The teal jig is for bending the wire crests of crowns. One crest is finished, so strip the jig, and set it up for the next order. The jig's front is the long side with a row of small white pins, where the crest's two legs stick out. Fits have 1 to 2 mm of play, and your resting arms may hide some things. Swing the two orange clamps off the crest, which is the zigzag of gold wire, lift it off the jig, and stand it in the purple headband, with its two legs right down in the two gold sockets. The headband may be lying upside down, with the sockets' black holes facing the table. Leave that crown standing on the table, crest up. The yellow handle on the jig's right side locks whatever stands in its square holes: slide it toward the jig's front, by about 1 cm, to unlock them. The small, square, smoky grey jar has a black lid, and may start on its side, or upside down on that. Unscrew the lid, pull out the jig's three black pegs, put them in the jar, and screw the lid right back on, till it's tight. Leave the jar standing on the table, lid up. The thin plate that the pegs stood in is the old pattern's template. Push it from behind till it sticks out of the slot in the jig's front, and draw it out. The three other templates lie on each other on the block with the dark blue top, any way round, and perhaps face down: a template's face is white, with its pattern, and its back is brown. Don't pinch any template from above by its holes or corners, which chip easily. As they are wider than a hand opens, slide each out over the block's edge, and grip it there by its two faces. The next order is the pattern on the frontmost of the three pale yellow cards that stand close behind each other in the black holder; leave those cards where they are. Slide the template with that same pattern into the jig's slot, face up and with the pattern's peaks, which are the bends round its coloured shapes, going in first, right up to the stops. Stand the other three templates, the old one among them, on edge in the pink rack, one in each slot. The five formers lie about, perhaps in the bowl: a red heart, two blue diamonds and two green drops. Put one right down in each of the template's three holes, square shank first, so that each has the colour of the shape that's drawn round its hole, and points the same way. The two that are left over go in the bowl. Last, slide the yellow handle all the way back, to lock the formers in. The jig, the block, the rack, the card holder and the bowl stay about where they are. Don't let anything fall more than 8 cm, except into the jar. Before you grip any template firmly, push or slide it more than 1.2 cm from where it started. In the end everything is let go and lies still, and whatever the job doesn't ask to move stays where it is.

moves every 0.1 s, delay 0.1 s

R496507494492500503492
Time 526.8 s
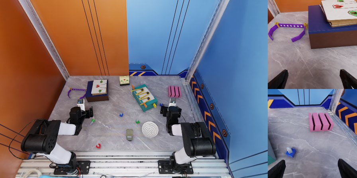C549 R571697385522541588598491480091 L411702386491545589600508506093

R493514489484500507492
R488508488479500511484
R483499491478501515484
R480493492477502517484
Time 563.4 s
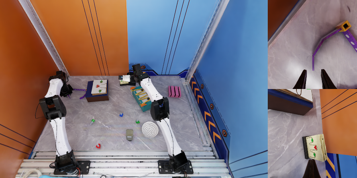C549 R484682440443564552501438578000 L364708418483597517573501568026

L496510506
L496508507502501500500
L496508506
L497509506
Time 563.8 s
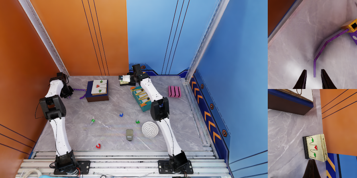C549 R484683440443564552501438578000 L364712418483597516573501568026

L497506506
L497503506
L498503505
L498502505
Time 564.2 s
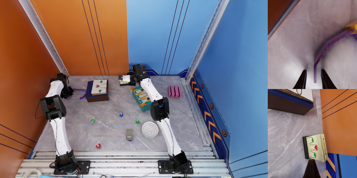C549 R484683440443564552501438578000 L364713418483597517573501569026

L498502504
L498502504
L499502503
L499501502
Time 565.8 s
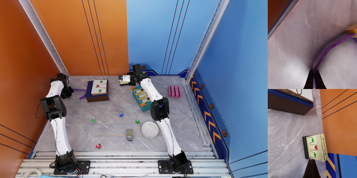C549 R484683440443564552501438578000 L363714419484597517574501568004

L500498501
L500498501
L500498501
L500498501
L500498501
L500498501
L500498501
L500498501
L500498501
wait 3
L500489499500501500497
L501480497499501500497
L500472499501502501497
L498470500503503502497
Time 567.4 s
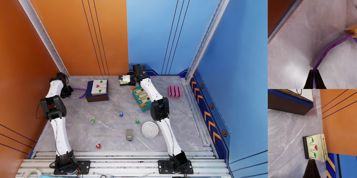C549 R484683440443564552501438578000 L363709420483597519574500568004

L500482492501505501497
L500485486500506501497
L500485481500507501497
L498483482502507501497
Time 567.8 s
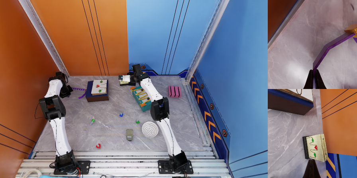C549 R484683440443564552501438578000 L364709416484597516577502564004

L498483482503509501497
L499484481503511501497
L500486477502514502497
L502488473501518502497
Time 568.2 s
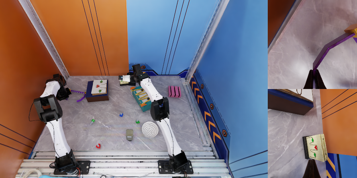C549 R484683440443564552501438578000 L364708407485598515583504556004

L503489467501520501497
L503489463500522501497
L502490469500520501497
L503490469500521500497
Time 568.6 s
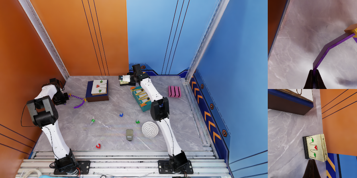C549 R484683440443564552501438578000 L364707394488598514591506540004

L505493466500522500497
L507495467499520499497
L507495465499522499497
L507494466499525499497
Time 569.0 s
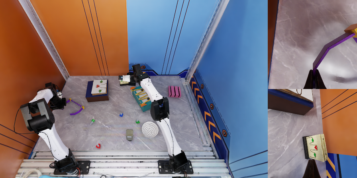C549 R484683440443564552501438578000 L365707384491599513597506525004

L510496461498528498497
L511497461497529497497
L512497465498530497497
L513499467498530496497
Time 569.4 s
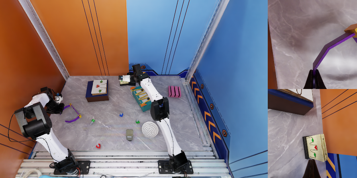C549 R484683440443564552501438578000 L366706373495599512600505501004

L515499470498530496497
L515499473498530495497
L516499477498530495497
L517500480498530494497
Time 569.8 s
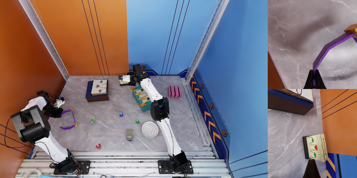C549 R484683440443564552501438578000 L367705366500599512596504471004

L518500483499530494497
L519501486499530493497
L520500491500530493497
L521500495500530493497
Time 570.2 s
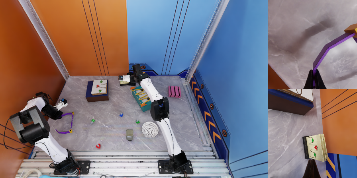C549 R484683440443564552501438578000 L369705364504599511586502449004

L521499501500530492497
L520499506500529492497
L520501512500529491497
L522505514499529490497
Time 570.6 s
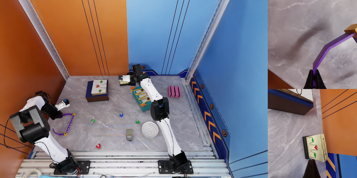C549 R484683440443564552501438578000 L370704367508599512570503428004

L524506517499529490497
L524505519499527489497
L522504526499524490497
L520504531500521491497
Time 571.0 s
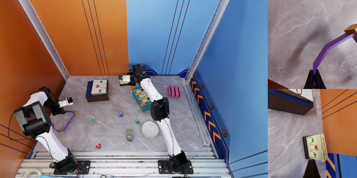C549 R484683440443564552501438578000 L373704378515598511547503412004

L518505526499516492497
L516507523500513493497
L513509519500509494497
L510511518500507495497
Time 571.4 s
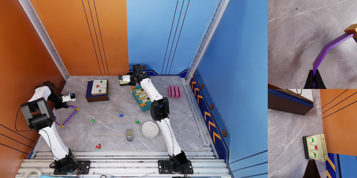C549 R484683440443564552501438578000 L373704388516598514536507407004

L511511513500506495497
L512515504498504494497
L513517497497503494497
L512519495496502494497
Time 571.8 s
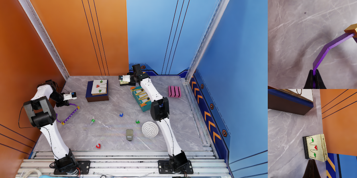C549 R484683440443564552501438578000 L373706392516598515533508406004

L513520493495502494497
L514522491494502493497
L515524489494502493497
L515524488494502493497
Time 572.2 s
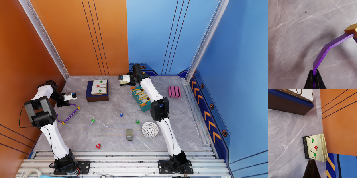C549 R484683440443564552501438578000 L373708393516598515533508406004

L515523488494502493497
L514519490495502493497
L513516491495502493497
L514515490495502493497
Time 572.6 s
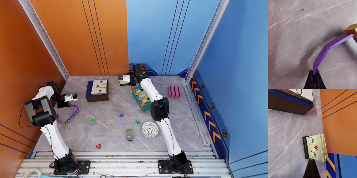C549 R484683440443564552501438578000 L373710392517598514533508406004

L514514490495502493497
L514513490495501494497
L514513490495501494497
L512512491495501494497
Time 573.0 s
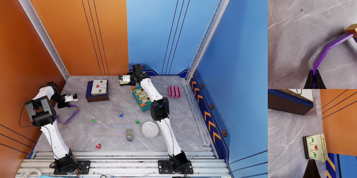C549 R484683440443564552501438578000 L375712391519597513533506406004

L509507494497501496497
L505503495498501497497
L502500497
L501499498
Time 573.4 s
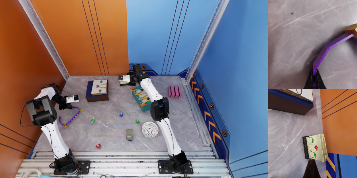C549 R484683440443564552501438578000 L377714390523597510532502405004

hold
hold
hold
hold
